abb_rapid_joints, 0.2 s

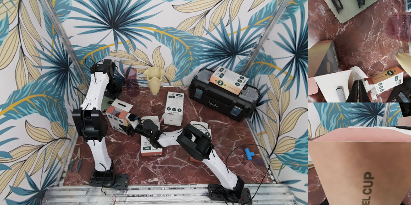R joints 60 142 86 56 -9 -3, 298 281 110, 35 93 -3, 94 -35 -1, 56. L joints 5 109 115 -83 8 -64, 400 317 213, 20 -10 -97, 90 -36 22, 1. Camera -135 55 883, 61 6 -79, 10 -100 0
T_ROB_R: MoveAbsJ [59.7,141.9,85.8,56.3,-9.4,-2.6], vmax, fine, tool0;
T_ROB_R: g_MoveTo 55.7;
T_ROB_L: MoveAbsJ [4.6,109.5,115.2,-83.2,8.3,-63.6], vmax, fine, tool0;
T_ROB_L: g_MoveTo 0.7;

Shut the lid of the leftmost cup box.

T_ROB_R: g_MoveTo 54.1;
T_ROB_L: MoveAbsJ [8.7,118.6,124.5,-87.2,18.7,-59.0], vmax, fine, tool0;
T_ROB_L: g_MoveTo 1.4;
